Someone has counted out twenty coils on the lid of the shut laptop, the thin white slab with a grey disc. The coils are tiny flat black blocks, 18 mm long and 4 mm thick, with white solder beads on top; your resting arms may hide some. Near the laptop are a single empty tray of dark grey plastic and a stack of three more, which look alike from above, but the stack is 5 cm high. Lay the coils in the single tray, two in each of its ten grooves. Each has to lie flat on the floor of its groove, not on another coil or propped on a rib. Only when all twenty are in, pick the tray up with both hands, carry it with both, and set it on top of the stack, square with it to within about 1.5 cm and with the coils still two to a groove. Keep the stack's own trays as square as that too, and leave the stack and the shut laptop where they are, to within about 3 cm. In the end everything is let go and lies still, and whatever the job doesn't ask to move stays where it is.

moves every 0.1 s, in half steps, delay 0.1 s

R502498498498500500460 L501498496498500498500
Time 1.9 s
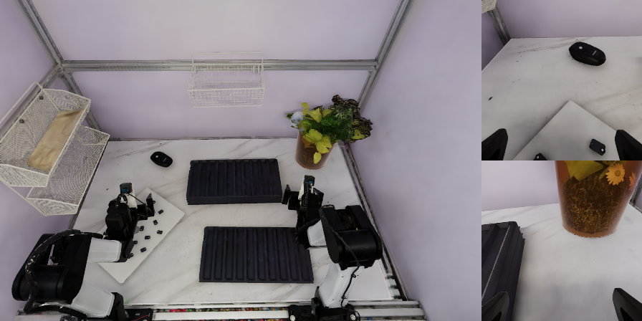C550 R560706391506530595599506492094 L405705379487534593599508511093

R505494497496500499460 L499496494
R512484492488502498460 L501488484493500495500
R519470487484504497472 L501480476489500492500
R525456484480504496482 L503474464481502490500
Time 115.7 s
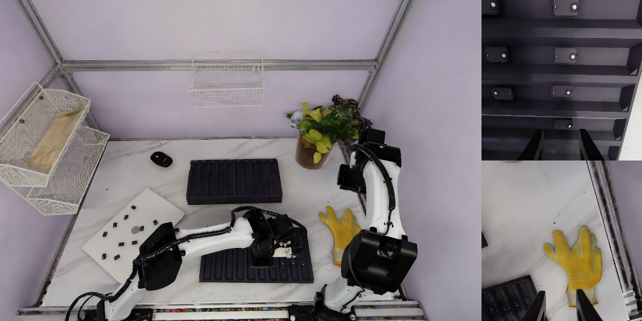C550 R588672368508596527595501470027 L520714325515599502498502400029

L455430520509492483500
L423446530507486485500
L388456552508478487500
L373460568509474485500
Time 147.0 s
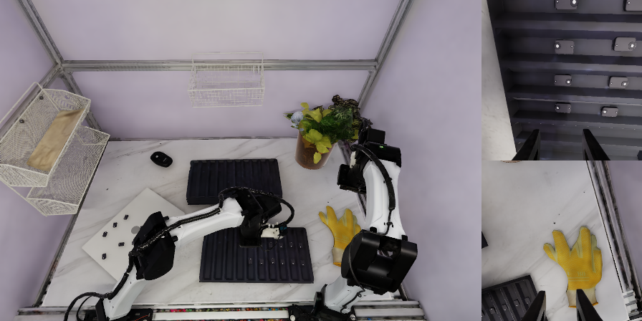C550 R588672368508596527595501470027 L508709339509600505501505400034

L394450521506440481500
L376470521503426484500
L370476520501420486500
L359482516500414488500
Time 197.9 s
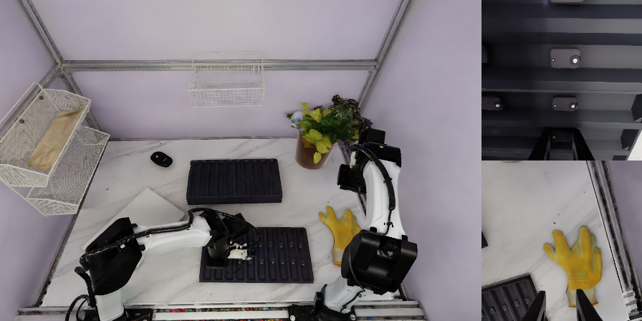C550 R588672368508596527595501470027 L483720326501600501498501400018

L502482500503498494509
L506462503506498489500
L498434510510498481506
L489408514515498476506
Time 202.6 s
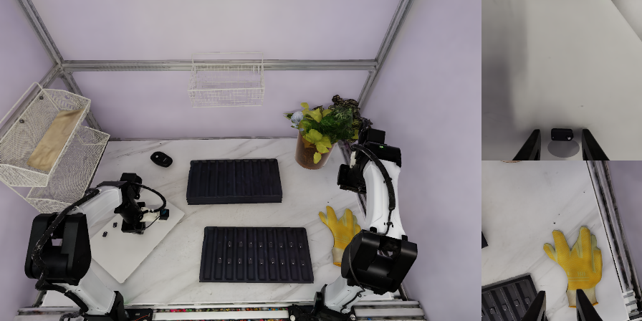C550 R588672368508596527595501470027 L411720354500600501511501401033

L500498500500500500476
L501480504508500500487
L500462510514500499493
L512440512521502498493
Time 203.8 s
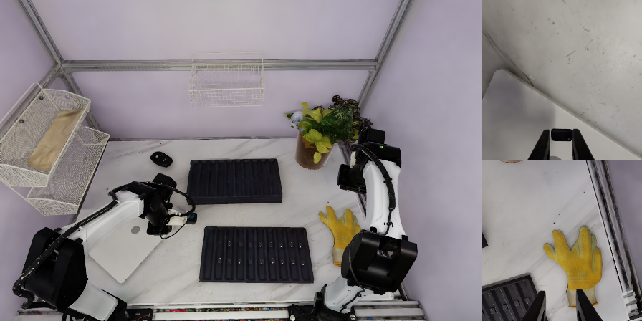C550 R588672368508596527595501470027 L441708348504600509499509400017

L658502481500492492490
L654510482499492494490
L650514483499492494490
L628516492499492496490
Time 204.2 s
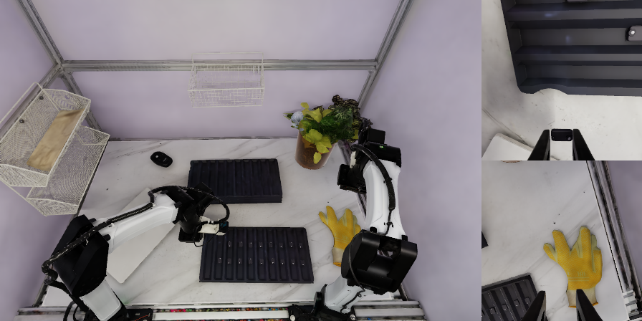C550 R588672368508596527595501470027 L466710342505600505495505400017

L607518496499492496490
L569514501501490496490
L544508504500492498490
L527498507503494496490
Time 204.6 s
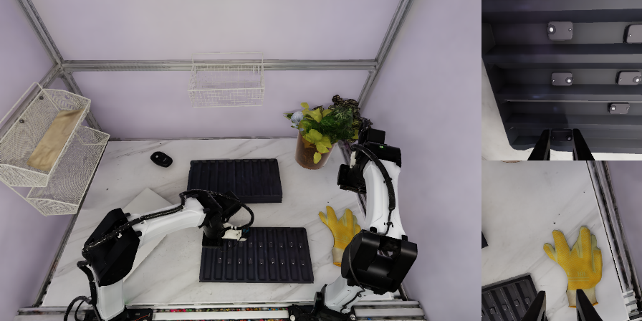C550 R588672368508596527595501470027 L480715340504600502495503400017

L522490510505496495490
L517488509505496495490
L517488509505498495490
L515488509505498495490
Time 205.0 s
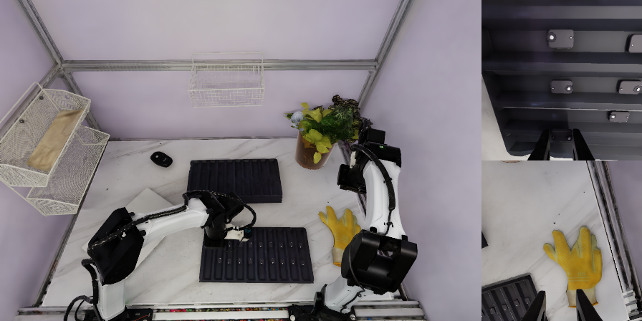C550 R588672368508596527595501470027 L481716340503600502497502400017

L517488509505498495490
L515488509505498495490
L511492508
L505496505
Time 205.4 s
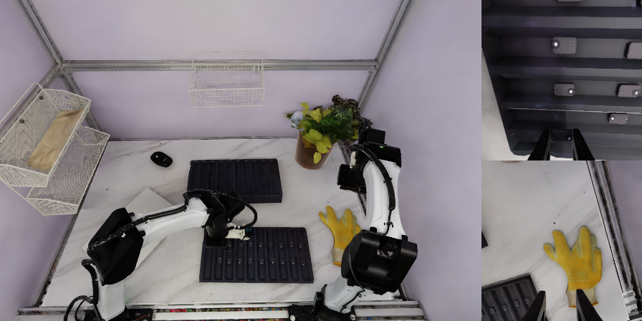C550 R588672368508596527595501470027 L483715340505600503498503400017

L503498505
L501498504
L502498502
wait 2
L498510500497500504490
L496522499495500507490
L494532497494500509490
L493542497492500511490
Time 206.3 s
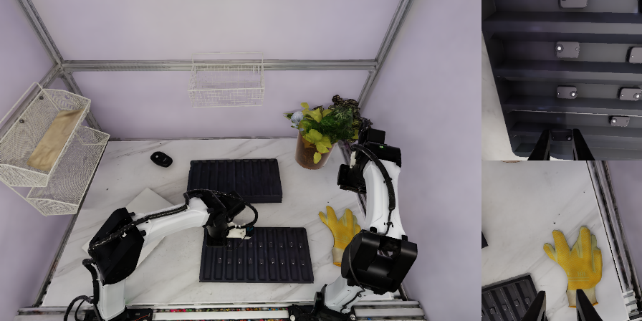C550 R588672368508596527595501470027 L484716341505600503498503400017

L491536494492500511490
L491530494494500509490
L494518497497500506490
L494510497
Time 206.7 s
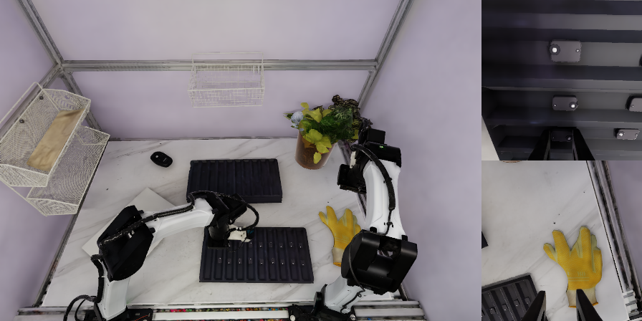C550 R588672368508596527595501470027 L483720340501600501498501400017

L496508497497500504514
L496506497498500502511
L500482502503500496509
L505456505508500489500
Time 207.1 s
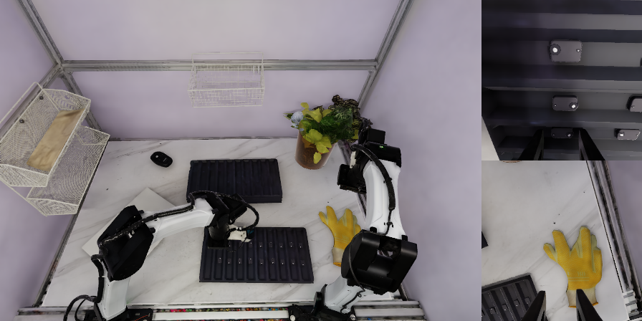C550 R588672368508596527595501470027 L483720340501600501498501400028

L494430509513500486506
L486406512518500481507
L439412511516502489500
L391434506512502502500
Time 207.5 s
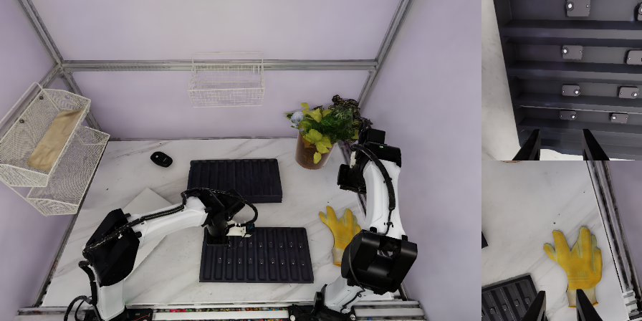C550 R588672368508596527595501470027 L484710342509599508499508400034

L342472507505502519500
L320494505499504528500
L311508501494506533500
L311512497494508533500
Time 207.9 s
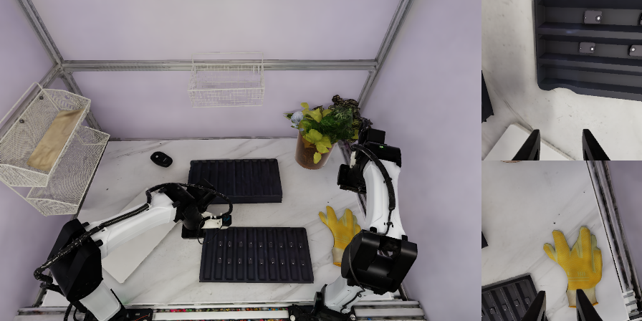C550 R588672368508596527595501470027 L462703345505599513502513401034

L314512495494510533500
L316512494494512531500
L318516496494514531500
L320520496494516531500
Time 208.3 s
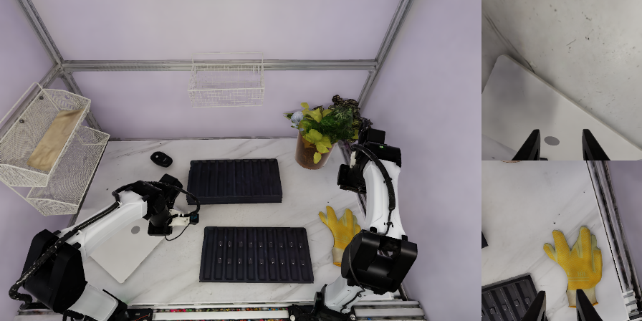C550 R588672368508596527595501470027 L433704348491599512503512401034

L323524499494516529500
L326526506497518528500
L333526509497518528500
L339526510497518526500
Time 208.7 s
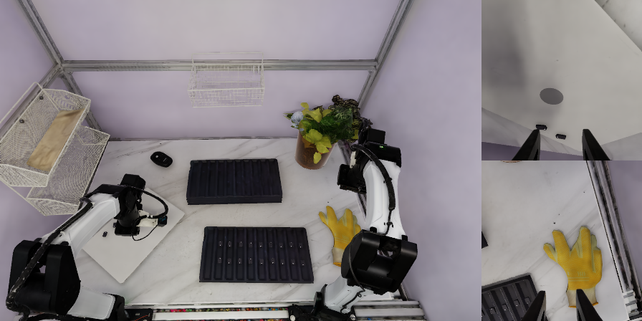C550 R588672368508596527595501470027 L404708349478597509503510401034

L366526511498520524500
L386530509496518520500
L426534504493518515500
L453534501492514509500
